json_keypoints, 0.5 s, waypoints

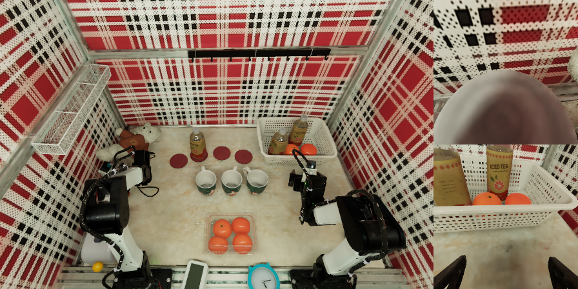R 387 -333 94, 91 -25 -34, -22 -97 12, 94. L 332 492 111, 6 91 -41, 100 -8 -3, 94. Camera -116 34 898, 64 2 -77, 1 -100 -2
{"right": {"points": [278.3, -303.4, 135.0, 399.6, -277.3, 87.3, 374.7, -388.2, 100.7]}, "left": {"points": [324.5, 382.5, 159.9, 388.8, 487.1, 109.2, 275.3, 496.4, 112.5]}}

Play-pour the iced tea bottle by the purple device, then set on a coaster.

{"right": {"points": [278.3, -303.4, 135.2, 399.7, -277.4, 87.5, 374.8, -388.3, 101.0]}, "left": {"points": [322.0, 382.2, 163.9, 371.4, 485.5, 112.6, 298.4, 494.1, 112.1]}}
